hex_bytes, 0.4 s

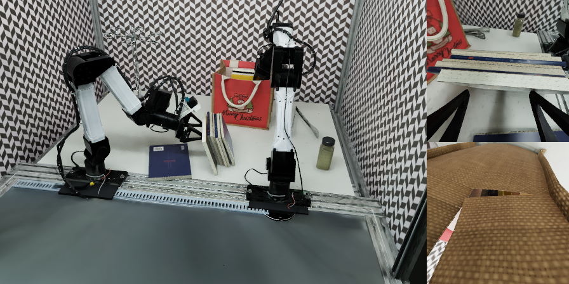R 177 522 1355, -41 84 34, -14 31 -94, 46. L -40 634 1122, 93 36 8, 9 -1 -100, 93. Camera 733, 1 52 85, 100 -1 0

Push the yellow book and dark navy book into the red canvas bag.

8469457CB8958318F8FE0800800800800800800001
